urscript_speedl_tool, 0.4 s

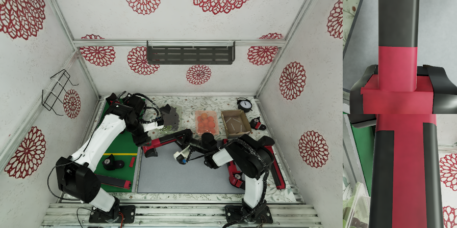R 12 763 464, -90 7 43, -8 -100 1, 36. L -121 687 415, 30 95 11, 34 1 -94, 64. Camera 892, -1 77 63, 100 1 0

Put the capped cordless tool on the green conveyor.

speedl(in_tool([-0.001, 0.000, 0.000, 0.00, 0.00, 0.00]), a=5) # right
rq_move(255) # right
speedl(in_tool([0.000, 0.000, 0.000, 0.00, 0.00, 0.00]), a=5) # left
rq_move(80) # left
